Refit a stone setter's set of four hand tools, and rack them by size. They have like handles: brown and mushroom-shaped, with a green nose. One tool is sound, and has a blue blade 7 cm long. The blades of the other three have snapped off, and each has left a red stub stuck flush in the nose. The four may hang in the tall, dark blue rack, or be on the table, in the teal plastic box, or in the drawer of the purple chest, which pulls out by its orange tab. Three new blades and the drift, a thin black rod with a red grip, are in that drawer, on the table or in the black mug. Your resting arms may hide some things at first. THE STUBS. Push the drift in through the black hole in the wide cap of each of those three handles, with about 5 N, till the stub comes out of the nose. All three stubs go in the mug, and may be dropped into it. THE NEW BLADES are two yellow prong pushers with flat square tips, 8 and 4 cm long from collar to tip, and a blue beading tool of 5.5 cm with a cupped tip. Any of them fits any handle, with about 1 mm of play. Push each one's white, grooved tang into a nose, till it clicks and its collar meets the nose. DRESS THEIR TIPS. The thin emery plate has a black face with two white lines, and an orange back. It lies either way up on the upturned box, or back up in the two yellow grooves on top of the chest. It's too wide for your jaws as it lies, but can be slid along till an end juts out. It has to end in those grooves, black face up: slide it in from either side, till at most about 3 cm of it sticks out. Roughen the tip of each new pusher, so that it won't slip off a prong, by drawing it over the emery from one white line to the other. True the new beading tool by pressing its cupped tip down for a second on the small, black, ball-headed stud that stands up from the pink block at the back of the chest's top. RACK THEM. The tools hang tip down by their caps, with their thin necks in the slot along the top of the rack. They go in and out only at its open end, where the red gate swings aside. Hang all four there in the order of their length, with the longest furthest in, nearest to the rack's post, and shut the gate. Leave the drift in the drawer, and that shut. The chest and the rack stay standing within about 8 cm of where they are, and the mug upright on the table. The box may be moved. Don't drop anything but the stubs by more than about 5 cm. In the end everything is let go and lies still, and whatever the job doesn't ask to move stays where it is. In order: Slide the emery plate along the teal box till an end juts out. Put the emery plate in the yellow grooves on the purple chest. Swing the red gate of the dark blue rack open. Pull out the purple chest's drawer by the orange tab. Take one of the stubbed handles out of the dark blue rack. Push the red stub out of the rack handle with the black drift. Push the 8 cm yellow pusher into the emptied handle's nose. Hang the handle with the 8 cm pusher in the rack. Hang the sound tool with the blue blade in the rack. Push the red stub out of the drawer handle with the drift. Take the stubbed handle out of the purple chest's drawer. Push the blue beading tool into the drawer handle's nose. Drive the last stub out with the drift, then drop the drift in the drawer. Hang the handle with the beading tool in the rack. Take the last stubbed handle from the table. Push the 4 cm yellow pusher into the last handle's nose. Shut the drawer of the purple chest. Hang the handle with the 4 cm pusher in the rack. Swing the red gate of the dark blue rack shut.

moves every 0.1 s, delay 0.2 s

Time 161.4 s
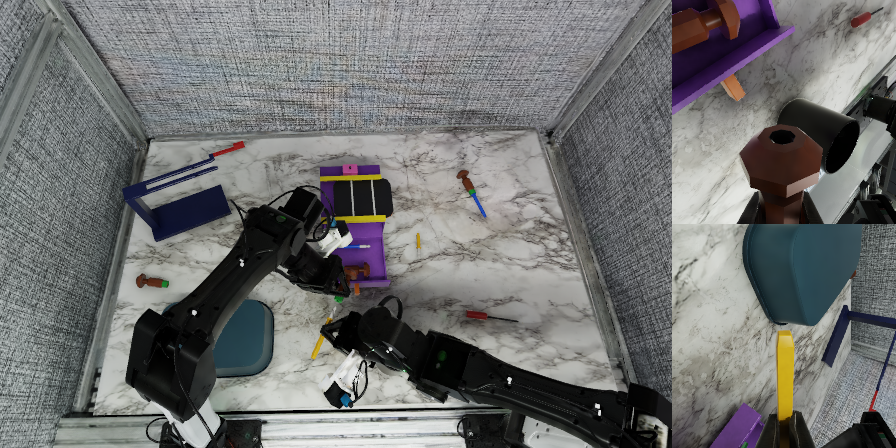C563 R492694286426560530445420525007 L501696305559576473570436470021

R502500506
R503500508
R503500508
R502500505
R502500505
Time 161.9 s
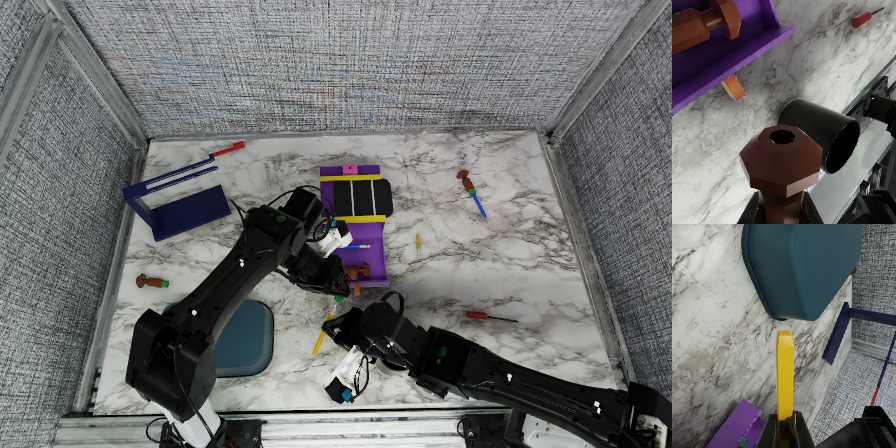C563 R493695289426560531445420525007 L501696305559576473571436470021

R502500505
R502500504
R501500502
hold
hold
